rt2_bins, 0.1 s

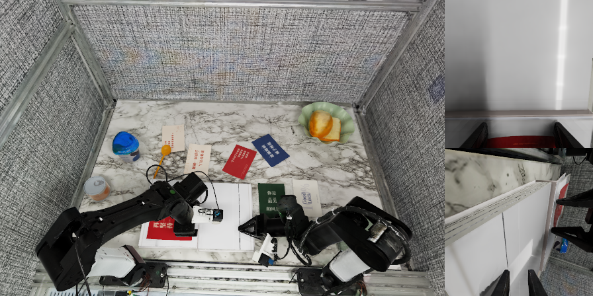R 146 -35 41, 5 90 -44, 1 44 90, 18. L 150 127 56, 0 -23 -97, -100 -1 0, 61. Camera -132 24 933, 56 2 -83, 4 -100 0

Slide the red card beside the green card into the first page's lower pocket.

0 128 128 128 128 128 128 200 128 127 131 128 128 128 85
